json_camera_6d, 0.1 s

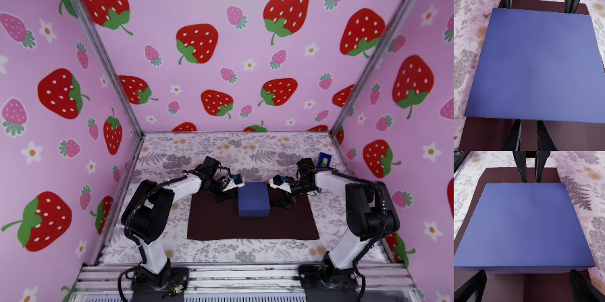R 192 191 877, -82 36 44, 0 -77 64, 88. L 35 193 887, 75 42 51, 5 74 -67, 16. Camera 882, 0 -64 -77
{"right": {"position": [0.192, 0.191, 0.877], "rotation": [-0.567, -0.526, -0.634, 0.000, -0.770, 0.638], "gripper": 0.088}, "left": {"position": [0.035, 0.193, 0.887], "rotation": [0.660, -0.528, -0.534, 0.049, 0.740, -0.671], "gripper": 0.016}}

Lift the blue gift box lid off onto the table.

{"right": {"position": [0.186, 0.181, 0.856], "rotation": [-0.509, -0.574, -0.642, -0.017, -0.739, 0.674], "gripper": 0.088}, "left": {"position": [0.040, 0.171, 0.846], "rotation": [0.651, -0.518, -0.554, 0.016, 0.739, -0.673], "gripper": 0.016}}
